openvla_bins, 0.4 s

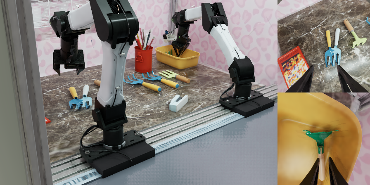R 227 -219 1809, -5 70 71, 64 -53 56, 25. L -259 -78 1197, -19 56 81, 97 -3 25, 58. Camera 562, 1 -92 -40

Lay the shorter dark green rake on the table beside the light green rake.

128 127 128 128 128 129 61 128 128 128 128 128 128 154
